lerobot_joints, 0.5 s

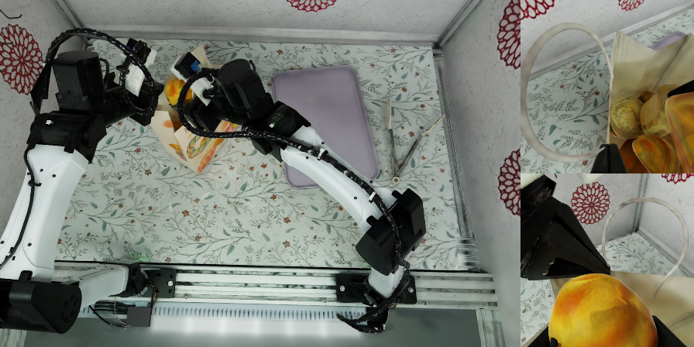R joints 44 115 104 -15 -17 -5, 381 155 283, 41 83 -39, 89 -45 -3, 63. L joints -3 82 76 -35 21 18, 401 222 275, 69 -41 -60, -52 -85 -2, 2. Camera 35 1 874, 29 0 -96, 2 -100 1
{"right_j1.pos": 44.3, "right_j2.pos": 115.2, "right_j3.pos": 104.4, "right_j4.pos": -15.1, "right_j5.pos": -17.4, "right_j6.pos": -4.8, "right_grip.pos": 69, "left_j1.pos": -3.0, "left_j2.pos": 82.1, "left_j3.pos": 76.1, "left_j4.pos": -34.7, "left_j5.pos": 21.4, "left_j6.pos": 18.1, "left_grip.pos": 2}

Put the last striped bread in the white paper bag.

{"right_j1.pos": 44.6, "right_j2.pos": 113.5, "right_j3.pos": 98.9, "right_j4.pos": -4.0, "right_j5.pos": -16.7, "right_j6.pos": -3.2, "right_grip.pos": 63, "left_j1.pos": -3.0, "left_j2.pos": 82.1, "left_j3.pos": 76.1, "left_j4.pos": -34.7, "left_j5.pos": 21.4, "left_j6.pos": 18.3, "left_grip.pos": 0}
